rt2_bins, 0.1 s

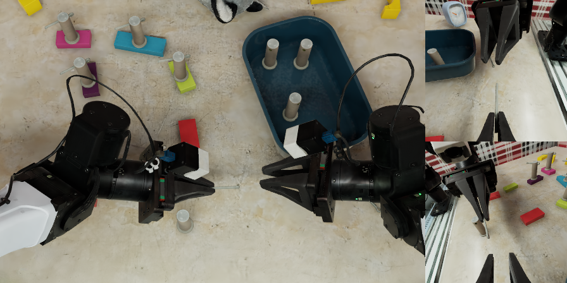R 227 -80 113, 14 93 -33, 95 -22 -22, 15. L 215 15 103, 2 -90 -44, -100 -4 4, 4. Camera -2 0 853, 36 0 -93, 0 -100 0

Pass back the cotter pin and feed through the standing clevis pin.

0 127 131 123 130 125 132 209 128 128 128 128 128 128 255
